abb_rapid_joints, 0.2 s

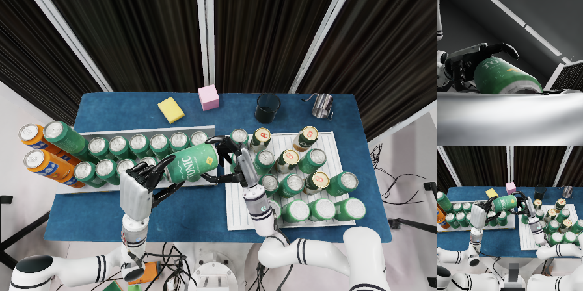R joints 42 -111 19 -83 -91 87 33, 374 16 347, -12 90 43, 79 -17 59, 69, tips -27 82 134, -36 138 143, -42 84 99, -60 84 95, -65 80 62. L joints -28 -107 -15 -88 112 105 24, 340 81 362, 47 -88 -2, 21 9 97, 90, tips 19 74 139, 30 152 143, 34 83 89, 46 79 72, 62 74 65. Camera 198 -12 861, 38 0 -93, 1 -100 0
T_ROB_R: MoveAbsJ [41.9,-111.0,19.2,-83.4,-91.5,87.4,33.1], vmax, fine, tool0;
T_ROB_R: g_MoveTo 68.9;
T_ROB_R: Set_thumb [-27.1,81.7,134.0];
T_ROB_R: Set_index [-35.8,138.2,143.2];
T_ROB_R: Set_middle [-41.6,83.7,99.4];
T_ROB_R: Set_ring [-59.9,83.9,94.9];
T_ROB_R: Set_little [-65.0,79.8,62.4];
T_ROB_L: MoveAbsJ [-27.8,-107.4,-14.5,-88.1,112.4,104.7,24.2], vmax, fine, tool0;
T_ROB_L: g_MoveTo 89.7;
T_ROB_L: Set_thumb [19.5,74.1,139.3];
T_ROB_L: Set_index [30.3,151.7,142.7];
T_ROB_L: Set_middle [34.1,82.9,88.9];
T_ROB_L: Set_ring [45.9,78.5,72.1];
T_ROB_L: Set_little [62.2,73.5,65.5];

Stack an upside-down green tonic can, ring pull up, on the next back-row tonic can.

T_ROB_R: g_MoveTo 21.5;
T_ROB_R: Set_thumb [-27.3,81.2,134.4];
T_ROB_R: Set_index [-35.8,138.5,143.3];
T_ROB_L: g_MoveTo 53.6;
T_ROB_L: Set_thumb [18.7,79.9,135.9];
T_ROB_L: Set_index [31.3,141.4,143.7];
